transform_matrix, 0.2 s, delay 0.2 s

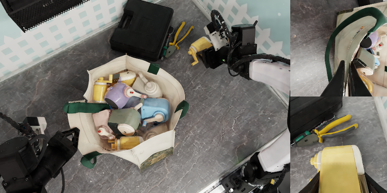R 429 -434 66, 71 2 -70, 0 -100 -2, 62. L 370 94 186, 47 -63 -62, -1 -71 71, 5. Camera 160 1 820, 29 -18 -94, -53 -85 0
right matrix: 0.702 0.001 0.712 0.429 -0.016 -1.000 0.017 -0.434 0.712 -0.023 -0.702 0.066; gripper: 0.062
left matrix: 0.880 -0.008 0.474 0.370 0.330 -0.707 -0.625 0.094 0.340 0.707 -0.620 0.186; gripper: 0.005

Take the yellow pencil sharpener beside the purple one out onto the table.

right matrix: 0.674 -0.032 0.738 0.432 -0.039 -0.999 -0.007 -0.439 0.738 -0.024 -0.674 0.050; gripper: 0.055
left matrix: 0.880 -0.009 0.475 0.370 0.330 -0.707 -0.626 0.094 0.341 0.708 -0.619 0.186; gripper: 0.000
